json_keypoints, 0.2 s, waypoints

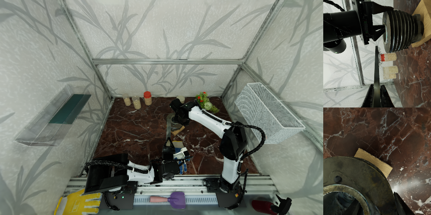R 372 -85 128, 32 -10 -94, -36 -93 -2, 42. L 211 19 177, 100 -6 -6, -5 7 -100, 8. Camera -50 61 798, 64 0 -77, -1 -100 0
{"right": {"points": [333.8, -72.9, 241.4, 383.6, -55.8, 129.1, 361.1, -114.1, 127.6]}, "left": {"points": [91.2, 26.6, 184.0, 210.0, 19.8, 163.1, 211.5, 17.9, 191.0]}}

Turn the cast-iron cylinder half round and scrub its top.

{"right": {"points": [338.5, -85.3, 226.4, 373.7, -85.5, 111.3, 370.6, -105.3, 112.1]}, "left": {"points": [91.2, 26.7, 184.0, 210.2, 19.8, 167.1, 211.3, 18.5, 187.1]}}
